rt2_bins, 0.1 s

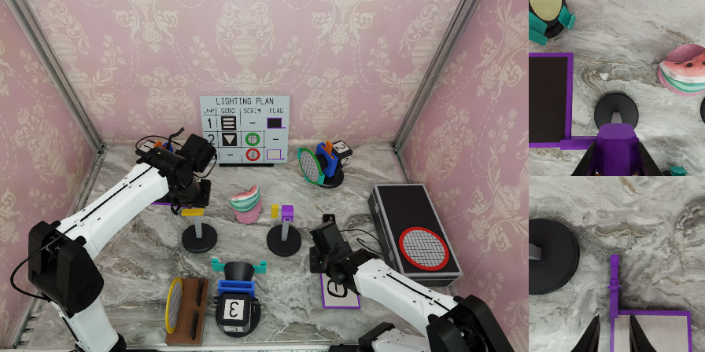R 257 -217 57, 54 0 -84, -1 -100 0, 26. L 360 135 182, 36 2 -93, -6 -100 -5, 34. Camera -127 -39 879, 63 -1 -77, -1 -100 1

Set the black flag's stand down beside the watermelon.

0 128 128 128 128 128 128 186 129 130 128 127 128 116 255
